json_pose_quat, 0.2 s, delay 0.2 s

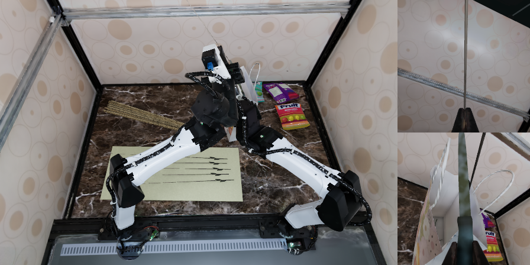R 385 -144 304, 94 -14 -30, 2 -88 47, 17. L 345 -36 563, 95 5 32, -7 -92 37, 1. Camera -172 27 985, 53 -1 -85, -1 -100 0
{"right": {"position": [0.385, -0.144, 0.304], "rotation": [0.193, 0.792, 0.151, 0.559], "gripper": 0.017}, "left": {"position": [0.345, -0.036, 0.563], "rotation": [0.141, 0.569, 0.134, 0.799], "gripper": 0.001}}

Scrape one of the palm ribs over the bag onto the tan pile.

{"right": {"position": [0.390, -0.156, 0.308], "rotation": [0.193, 0.790, 0.138, 0.565], "gripper": 0.000}, "left": {"position": [0.343, -0.022, 0.563], "rotation": [0.152, 0.559, 0.144, 0.802], "gripper": 0.000}}
